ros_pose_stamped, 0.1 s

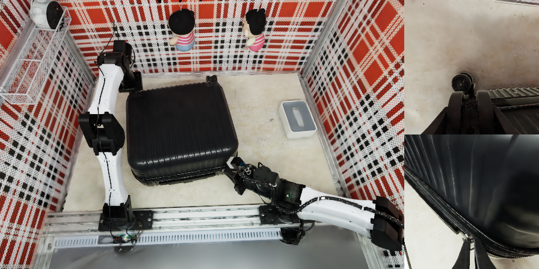R 147 -83 107, 56 72 -41, 79 -61 0, 8. L 507 286 185, 35 2 -94, 10 -99 1, 44. Camera -166 17 930, 50 -1 -86, -4 -100 -1
right_pose: {position: {x: 0.1473, y: -0.0834, z: 0.1075}, orientation: {x: -0.753, y: -0.369, z: -0.489, w: 0.241}}
right_gripper: {position: 0.0078}
left_pose: {position: {x: 0.5066, y: 0.2859, z: 0.1849}, orientation: {x: -0.983, y: -0.050, z: -0.177, w: 0.003}}
left_gripper: {position: 0.0443}

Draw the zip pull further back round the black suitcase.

right_pose: {position: {x: 0.1598, y: -0.0937, z: 0.1078}, orientation: {x: -0.735, y: -0.390, z: -0.495, w: 0.252}}
right_gripper: {position: 0.0000}
left_pose: {position: {x: 0.5229, y: 0.2900, z: 0.1855}, orientation: {x: -0.979, y: -0.004, z: -0.203, w: 0.011}}
left_gripper: {position: 0.0008}
